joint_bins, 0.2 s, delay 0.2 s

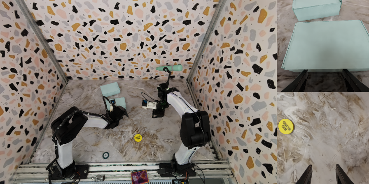R joints 11 97 75 -64 -19 -66, 303 -193 118, 2 33 -94, 98 -20 -5, 39. L joints -44 113 55 8 -41 -37, 384 87 31, 80 13 -59, 16 -99 -1, 58. Camera -142 -67 858, 66 -3 -75, -2 -100 1

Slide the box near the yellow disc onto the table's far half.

128 128 128 128 128 128 111 132 131 134 124 131 130 160
